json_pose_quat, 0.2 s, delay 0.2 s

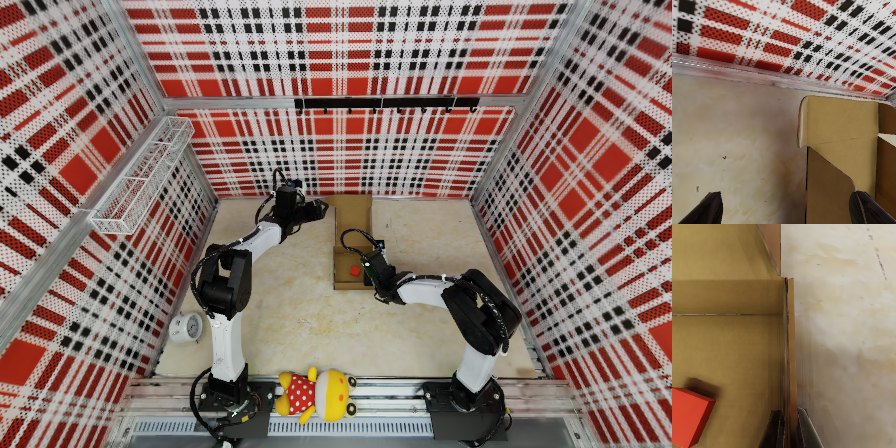R 378 -105 38, 71 0 -71, 1 -100 0, 5. L 559 104 156, 71 -51 -48, -23 -82 53, 73. Camera -108 27 882, 63 1 -77, 0 -100 -1
{"right": {"position": [0.378, -0.105, 0.038], "rotation": [0.001, 0.924, 0.004, 0.383], "gripper": 0.005}, "left": {"position": [0.559, 0.104, 0.156], "rotation": [0.303, 0.860, 0.011, 0.410], "gripper": 0.073}}

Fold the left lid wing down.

{"right": {"rotation": [0.001, 0.923, 0.004, 0.384], "gripper": 0.001}, "left": {"position": [0.572, 0.095, 0.151], "rotation": [0.399, 0.823, -0.002, 0.404]}}
